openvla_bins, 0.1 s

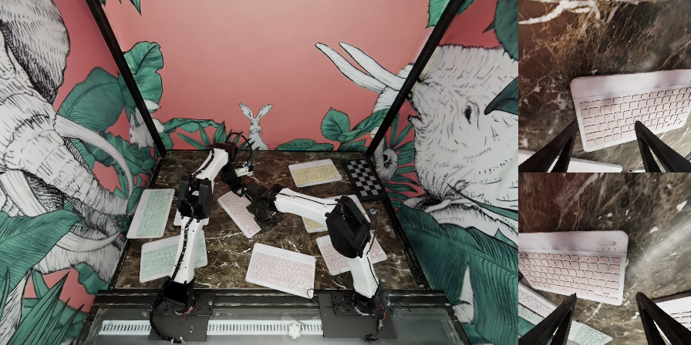R 0 198 900, -17 49 86, 57 76 -31, 79. L -107 82 1007, 20 70 68, 60 47 -65, 77. Camera 869, 1 -64 -77

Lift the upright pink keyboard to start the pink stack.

128 128 128 128 128 127 224 128 128 128 127 128 129 218
